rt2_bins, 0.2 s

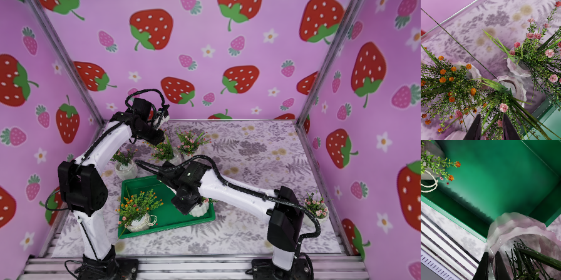R 186 26 161, 14 15 -98, 75 -66 1, 8. L 473 164 184, 43 -25 -87, -55 -83 -3, 25. Camera -122 -57 887, 64 0 -77, 0 -100 0

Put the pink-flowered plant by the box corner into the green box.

0 128 128 128 129 128 128 255 133 127 114 128 129 128 183
